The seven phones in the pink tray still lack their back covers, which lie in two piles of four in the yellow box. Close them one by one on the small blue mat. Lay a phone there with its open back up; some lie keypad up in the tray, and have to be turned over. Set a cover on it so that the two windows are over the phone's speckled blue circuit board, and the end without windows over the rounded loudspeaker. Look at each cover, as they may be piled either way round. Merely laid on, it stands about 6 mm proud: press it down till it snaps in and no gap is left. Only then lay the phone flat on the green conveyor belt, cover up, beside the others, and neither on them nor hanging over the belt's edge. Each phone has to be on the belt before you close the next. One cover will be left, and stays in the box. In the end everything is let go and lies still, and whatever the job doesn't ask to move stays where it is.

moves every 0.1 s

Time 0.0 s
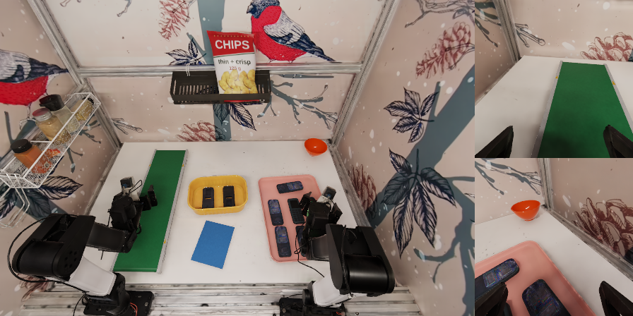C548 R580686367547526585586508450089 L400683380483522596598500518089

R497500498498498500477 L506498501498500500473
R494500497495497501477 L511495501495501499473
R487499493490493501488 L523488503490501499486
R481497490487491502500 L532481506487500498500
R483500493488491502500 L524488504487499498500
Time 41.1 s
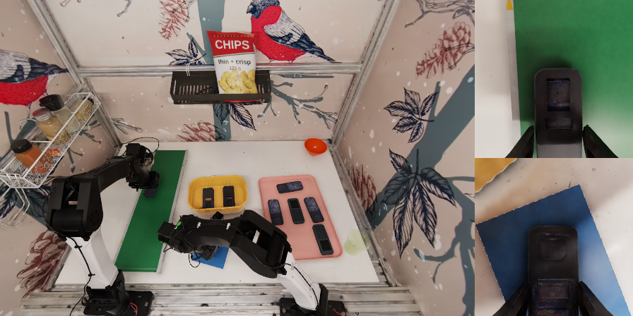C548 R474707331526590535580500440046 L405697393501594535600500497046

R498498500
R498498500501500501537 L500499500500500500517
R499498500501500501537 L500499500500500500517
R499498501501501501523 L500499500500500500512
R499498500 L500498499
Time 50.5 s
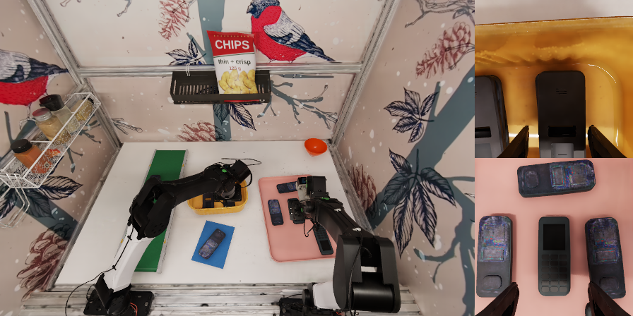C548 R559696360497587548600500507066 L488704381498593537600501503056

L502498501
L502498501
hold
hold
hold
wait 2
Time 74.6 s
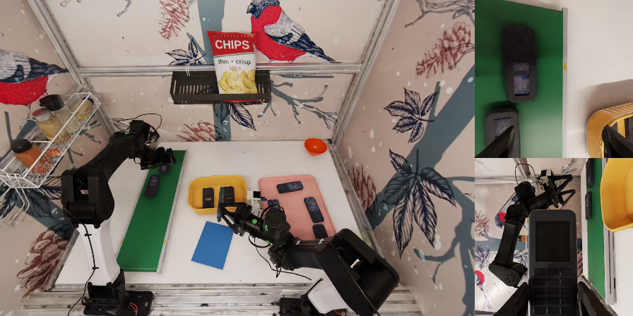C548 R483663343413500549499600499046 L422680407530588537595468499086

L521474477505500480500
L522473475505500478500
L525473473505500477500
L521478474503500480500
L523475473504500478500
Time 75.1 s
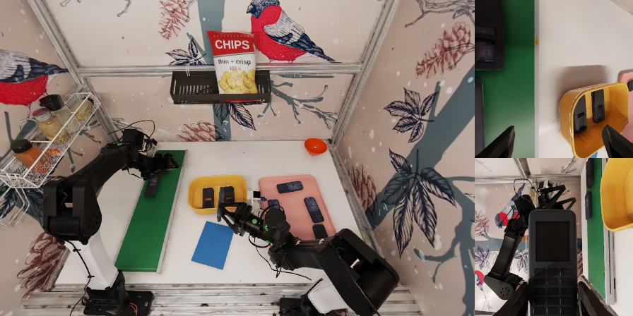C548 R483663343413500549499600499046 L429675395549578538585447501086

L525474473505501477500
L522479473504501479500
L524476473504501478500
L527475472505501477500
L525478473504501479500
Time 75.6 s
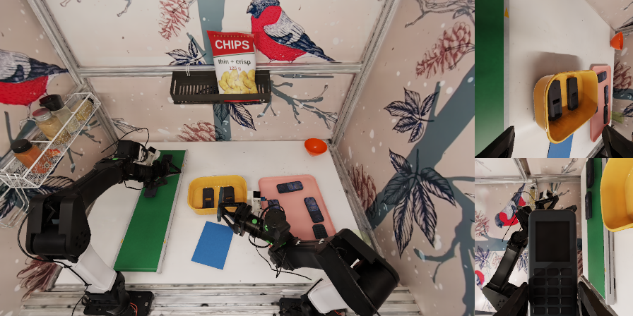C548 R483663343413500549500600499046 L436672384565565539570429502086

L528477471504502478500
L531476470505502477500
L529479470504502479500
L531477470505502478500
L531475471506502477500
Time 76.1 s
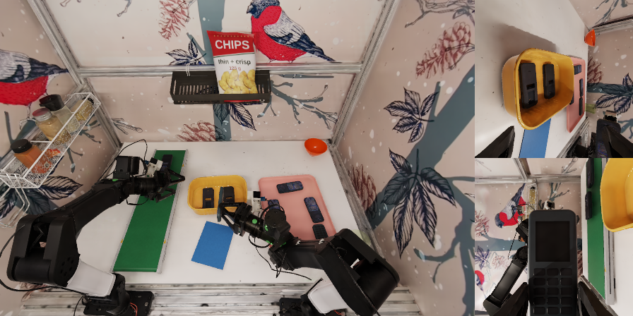C548 R483663343413500549500600499046 L445669372577549540553415503086

L529477471505502479500
L530476470505502478500
L531474471506502477500
L529476471506502478500
L529474470506501478500
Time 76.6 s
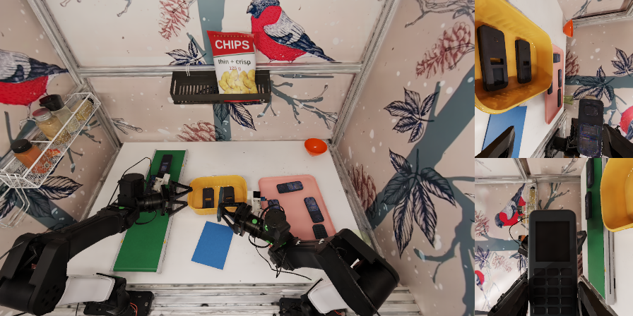C548 R483663343413500549500600499046 L456668359587531539532405504086

L529472470507500477500
L527472472507499478500
L523473478507498480500
L518471486507496482500
L515475489507496484500
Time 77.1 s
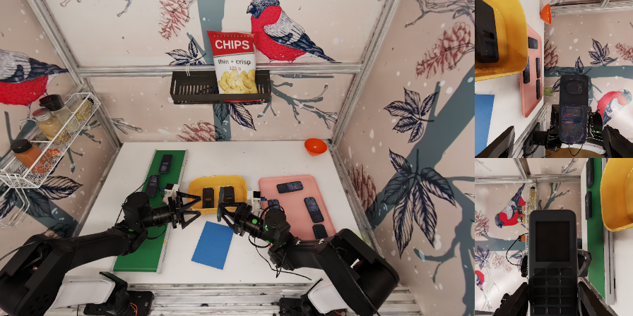C548 R483663343413500549500600499046 L467665348592512537512401503086

L511481491505496486500
L508484492504496489500
L503485494505497491500
L503486498505497493500
L503490500504498495500
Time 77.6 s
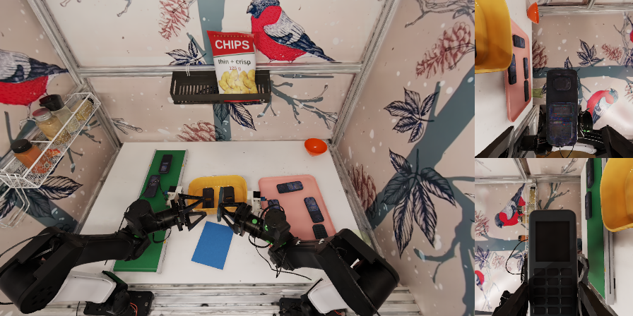C548 R483663343413500549500600499046 L470662347592504539503400501086

L506493500503498497500
L507492500503499497500
L508490502504499497500
L505488503504499496500
L502487502505498496500
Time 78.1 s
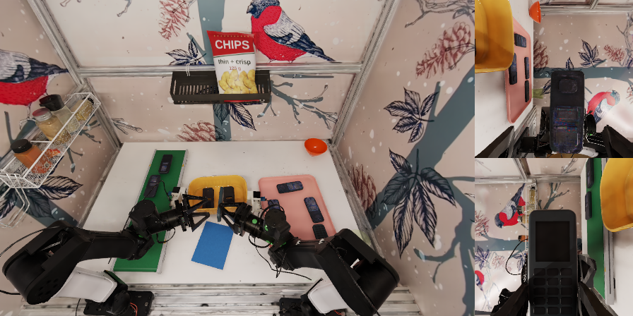C548 R483663343413500549500600499046 L473664347592504539503400503086

L500487500505499496500
L500487499505499497500
L500489499504499497500
L500489499504499497500
L500490499504500497500
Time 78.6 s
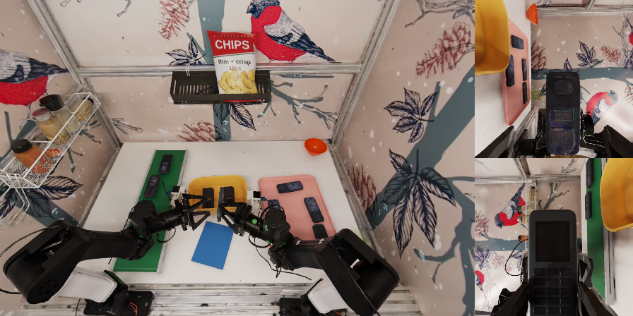C548 R483663343413500549500600499046 L473662347592502540502400501086

L500492499503500498500
L500495499
L500497499
L500498499
hold
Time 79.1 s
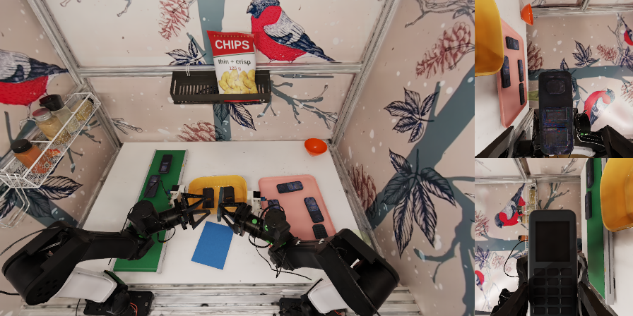C548 R483663343413500549500600499046 L473660347592499540500400499086

hold
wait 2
L504502502500500500494
L509502504500500500494
L514503507
L516503510
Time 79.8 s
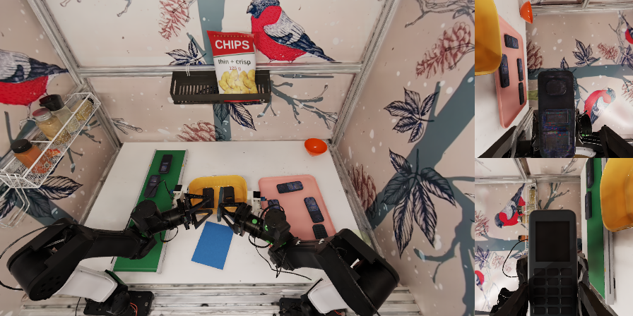C548 R483663343413500549500600499046 L476661347592500539500400499081

L515502511
L510501509
L508501507
L507502507
L509502507
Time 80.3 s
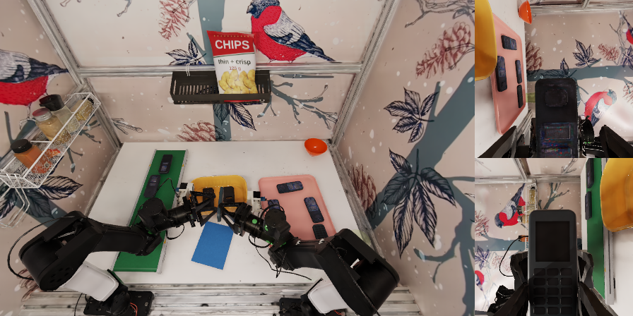C548 R483663343413500549500600499046 L480660350592499540500400498081

L507503506
L507502506
L507503506
L508503506
L506504505
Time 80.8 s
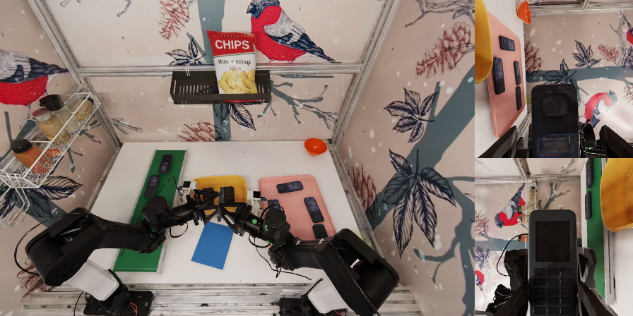C548 R483663343413500549500600499046 L482660351592499540500400498081

L503504504
L502504503
L501504503
L501504503
L501504503
L501503502
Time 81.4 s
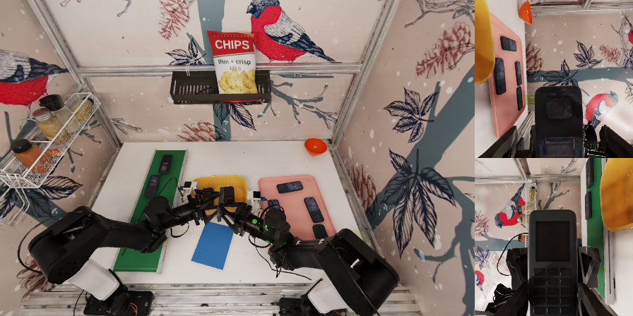C548 R483663343413500549500600499046 L483661351592500540500400499081

hold
hold
L500499501500500500460
L500500501500500500460
L500500500500500500476
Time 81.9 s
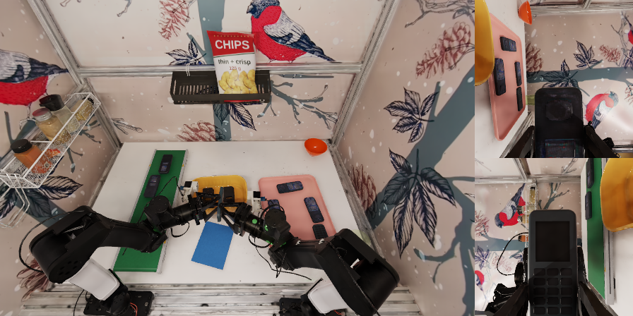C548 R483663343413500549500600499046 L483661351592499540500400498046

L500501500500500500491
L500501500500500500491
L500501500500500500491
hold
hold
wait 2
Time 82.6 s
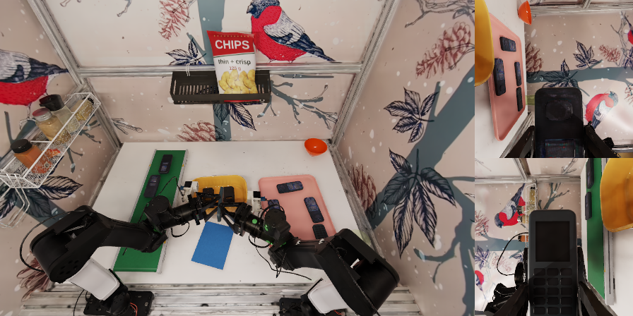C548 R483663343413500549500600499046 L483661352592499540500400498046

R500500500500500501529
R500500499500500501529
R500500499500500501519
hold
hold
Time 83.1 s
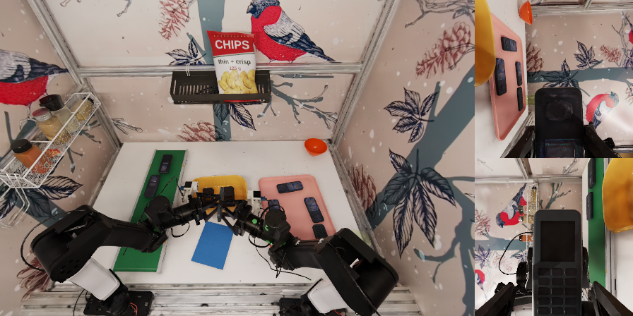C548 R483663343413499549499600500073 L483661352592500540500400499046

hold
hold
hold
R506500500
R512500500
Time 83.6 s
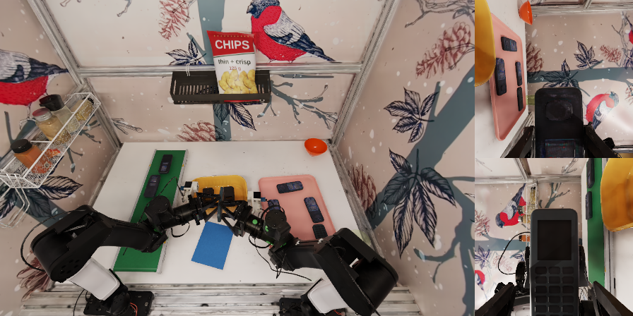C548 R483664343413500549499600498073 L483661352592500540500400499046

R526500499499500499500 L493499500500500501490
R536496498 L486500500
R538496501497502495493 L485503496502502507490
R534502504491504490493 L486507491504504512490
R525510507486506485495 L493512485506507517490
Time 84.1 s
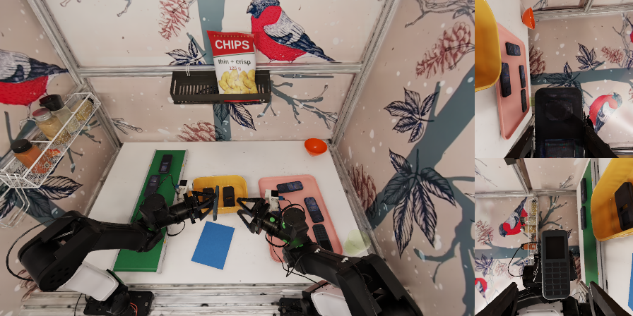C548 R498662346417504556502600496067 L479660352591503541505400496046

R520516512483509482500 L496520483506509521490
R517520515481510480500 L498526483506509525490
R519524517480513479500 L499525484506509526490
R523523517481515479500 L500521484507510526490
R524520517482515479500 L500521484507510525490
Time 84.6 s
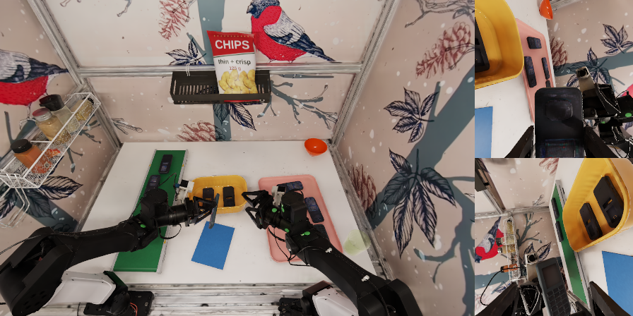C548 R504665352428531562519595475066 L478666347590524535531406485046

R525517516483515479500 L500523483507509526490
R526516517483515479500 L498524484507508526490
R528519517482516479500 L497522485508508526490
R529520516482516479500 L496520487509507526490
R530519515483516479500 L495519488509507526490
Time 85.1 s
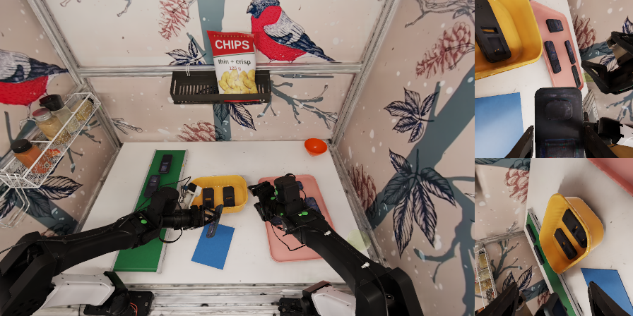C548 R511669359449557565531582453066 L479674342583548529555421473046

R531517515483516479500 L494519489509507526490
R533516516484516479500 L493519491509507525490
R535515516483516479500 L493520492510506525490
R537516517483516479500 L493522492509506526490
R538516516483516479500 L493523493509506526490
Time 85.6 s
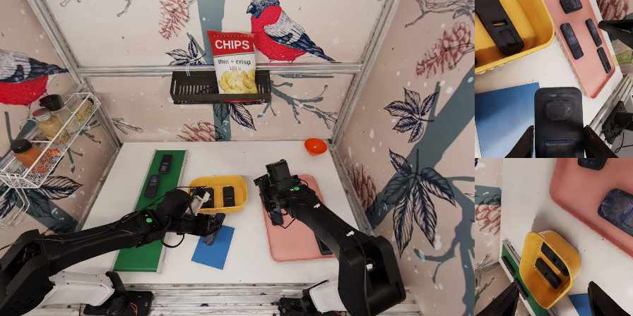C548 R520675369476577559537564433066 L479680337569566529572443459046

R539517516483516479500 L493523496509506526490
R540517515483516479500 L492523497510505526490
R542517517483517480500 L492523498510505526490
R544518517483517480500 L491523499510505526490
R535512508487513484500 L491516501508503519490
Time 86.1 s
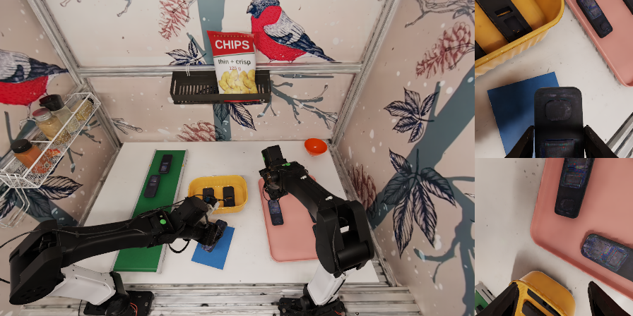C548 R531682380503588547535543417066 L479688335551580532580471447046

R536512507487512484500 L491517502507503518490
R537512508486512484500 L492518502507503518490
R533510510488511486500 L494517501506503516490
R537513511487512485500 L494521500505503516490
R536513507485512485500 L493523501504502514490
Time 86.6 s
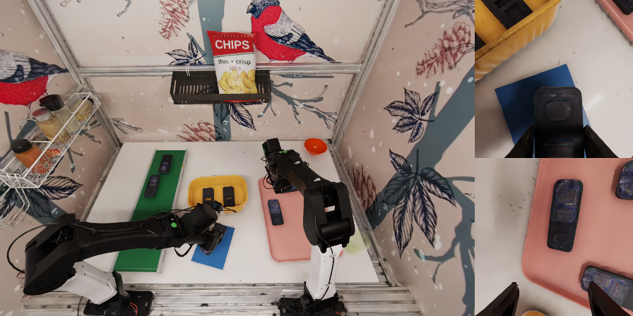C548 R541687388521591535529529409066 L478695335537585536581489442046

R533510508486511485500 L495522501503502513490
R532509504487510486500 L496519501502501510490
R529508497487508487500 L498514502502500506490
R526506495488507488500 L499510503501500504490
R523504494489507490500 L499509503501500503490
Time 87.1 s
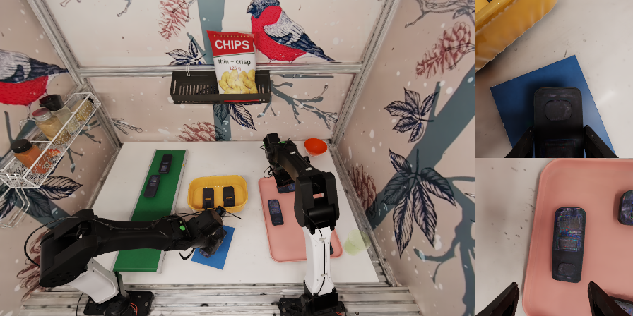C548 R548692396533591525522518404066 L477702335530588537581497441046

R520503492490506491500 L498509501500500504490
R517501490491504492500 L497508501500500503490
R515502489492503493500 L497508500500500504490
R513504489492503494500 L497509500500500504490
R512506490492503494500 L496511500500500504490
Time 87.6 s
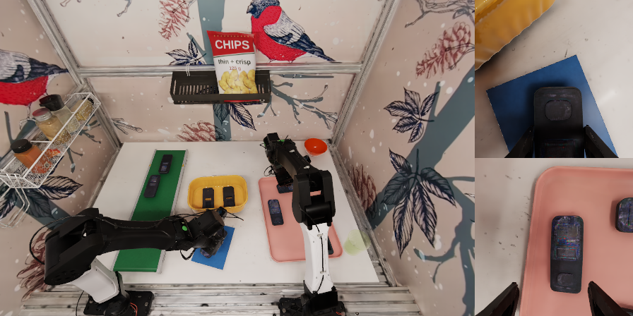C548 R550694396537591521520514403066 L477703335530588537581498441046

R512507491492503494500 L496511500499500504490
R512506490492503494500 L496510499499500504490
R512502490493502495500 L495508499499500504490
R511499489494502495500 L495507499499500504490
R511497489494502495500 L495505499500500503490
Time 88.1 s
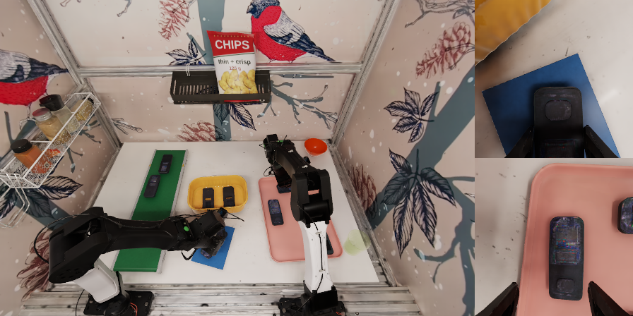C548 R551696397538591518519512402066 L478705335529589536581498441046

R510497489494502495500 L496505499500500503490
R510497489494502495500 L495505499500500503490
R508499490495501496500 L495505499499500503490
R506501491495501497500 L496504499
R504502493497500498500 L496503499
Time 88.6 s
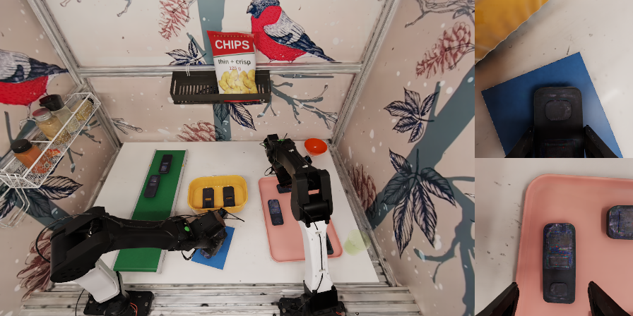C548 R553695395542590514518507402066 L477706335528589536580499441046

R501502496 L497502499
L498501499
hold
hold
hold
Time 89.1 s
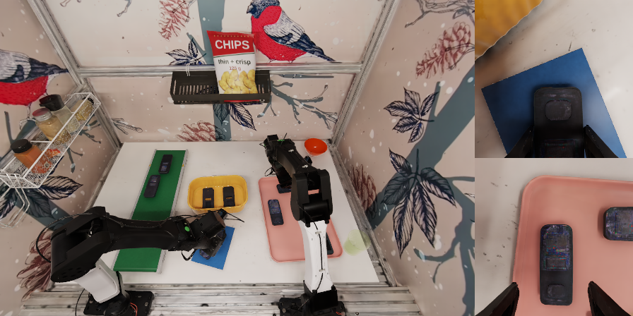C548 R553695394543589513518506402066 L476706335527590536580500441046

hold
hold
R499498501
R499498502
R500497502
R499497502 L501499500501499500537
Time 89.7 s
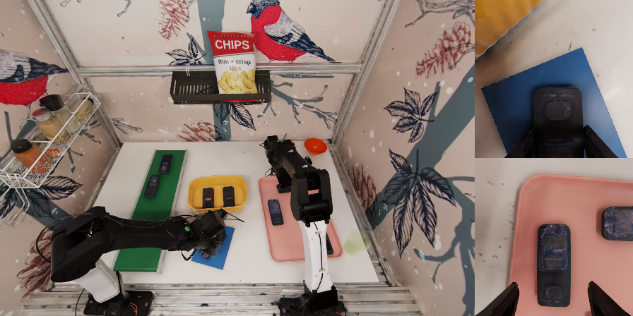C548 R553696394543589513518505402066 L476706335526590536580500441052

R499497502 L500499500501499500537
R499497501 L500499500500500500523
R500497501 L501499500
R500498501 L502492501501500498500
R500498501 L504486501502500496500
R499498500 L505477502503500494500
R500498500 L507468503504500492500
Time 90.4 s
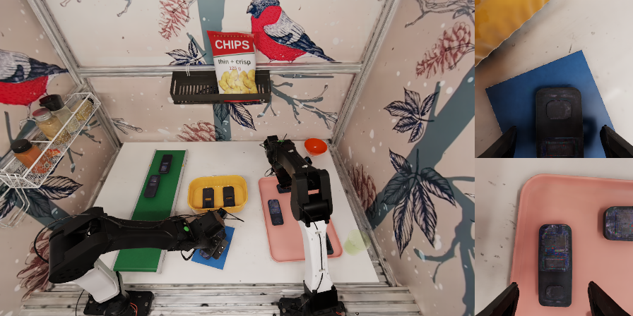C548 R553696394543589513518506402066 L477704335528589537581500441082

R500498500 L505456509503496493480
R500498500 L501449514501493496480
R499498500 L495447524498486499489
R500498500 L485449532496481501500
R500498500 L477465537494477503500
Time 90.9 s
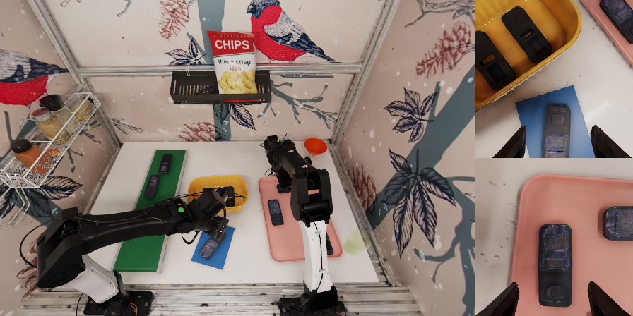C548 R553696394543589513518506402066 L480683345530585543587494451062

L474483536493477506500
L476500524492482507500
L478507524492483507500
L479505529493482505500
L483501529495483503500
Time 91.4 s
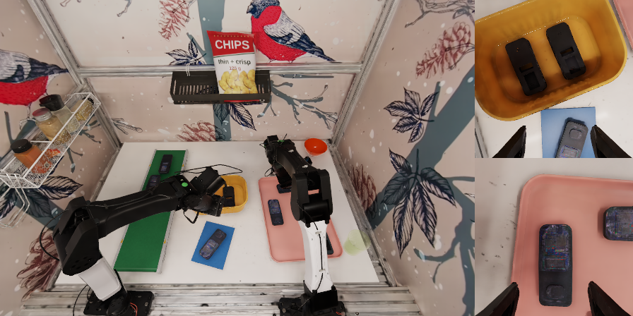C548 R553696394543589514518506402066 L474680359515589542596497474062

L483501533495482503500
L482501533495482503500
L485501530495484502500
L483508530496483502500
L483513529495482502500
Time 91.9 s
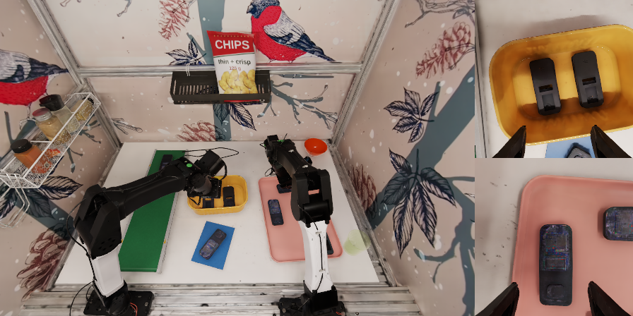C548 R553696394543589514518507402066 L470680373505591541600497494062

L485514527496484502500
L487520519498488501500
L490522508499492501500
L494523503500495500500
L495524502500496500500
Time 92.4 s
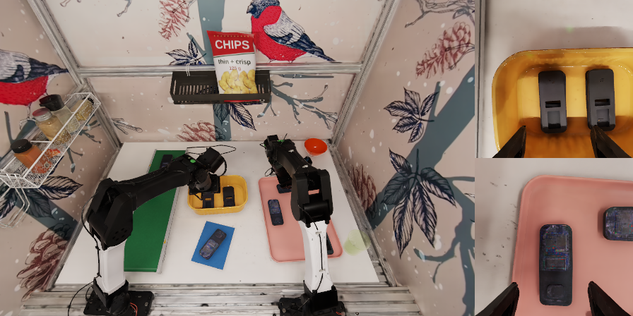C548 R553696394543589514518507402066 L468687379500592539600497506062

L495523502501497500500
L495518503
L496515503
L496514503
L495516502500498500500
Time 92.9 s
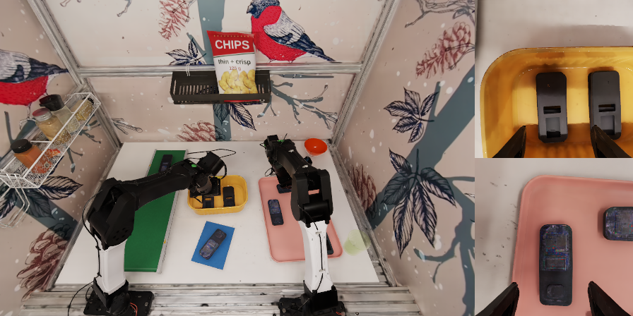C548 R553696394543589514518507402066 L468691380501591541600496506062

L494518500
L494517500500498500500
L494513500
L494510500
L495507501
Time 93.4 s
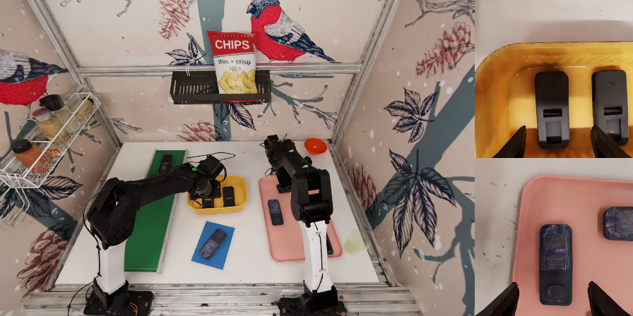C548 R553696394543589514518507402066 L468694380501591542600496506062

L495506501
L494506500
L494506499
L496504499
L498502500
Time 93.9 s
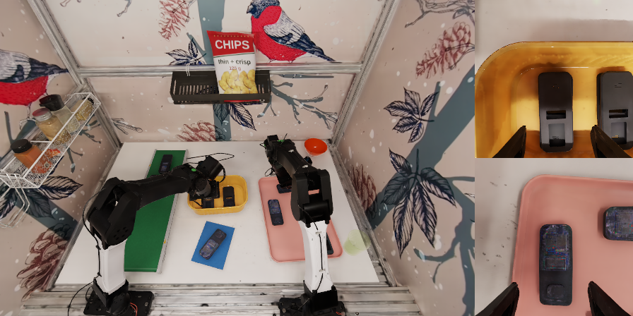C548 R553696394543589514518507402066 L466695380501591541600496508062

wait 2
L499507500499500501500
L499513501498500502500
L499513501
L500513500498500502500
L500510500
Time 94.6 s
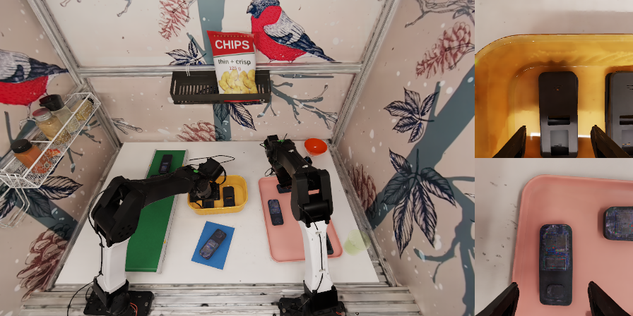C548 R553696394543589514518507402066 L466699380499592539600498508062

L501506501
L501507500499500501500
L501508500
L501508500
L501507501499500501500
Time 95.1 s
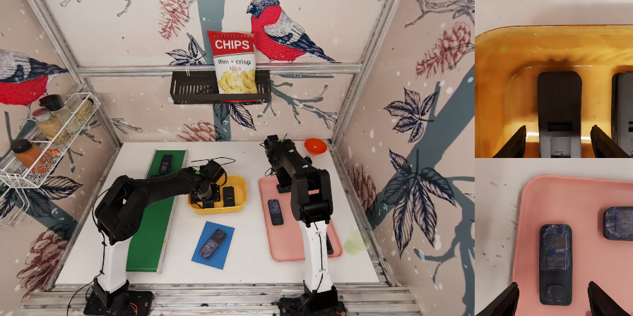C548 R553696394543589514518506402066 L466703380497592538600499509062

L501507500
L501507500498500501500
L501504500
hold
L502498501
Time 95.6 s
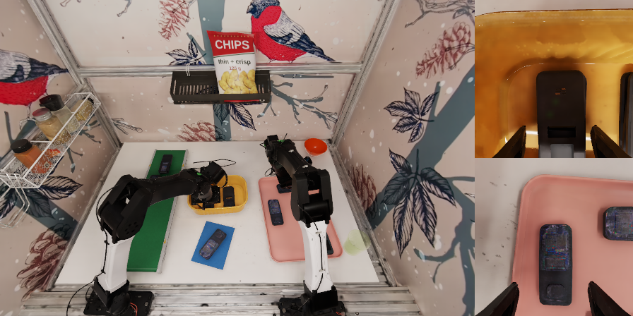C548 R553696394543589514518506402066 L466705380496593537600501509062

L502497501
L502497501
L502497501
L502497501
L502498501
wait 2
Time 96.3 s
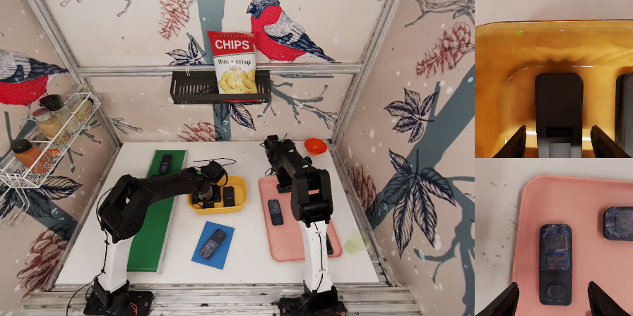C548 R553696394543589514518506402066 L466704380496593537600500509062

hold
hold
hold
R500502500 L500500500500500499475
R501503500 L500500500500500499475
